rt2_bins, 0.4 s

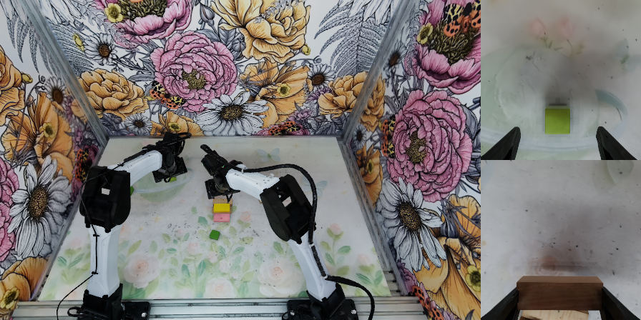R 419 4 44, 39 12 -91, 28 -96 -1, 74. L 501 215 47, 40 16 -90, 40 -92 2, 78. Camera -139 -58 884, 65 -1 -76, -1 -100 0

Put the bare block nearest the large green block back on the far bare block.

0 115 127 128 128 128 109 165 128 128 128 128 128 128 40
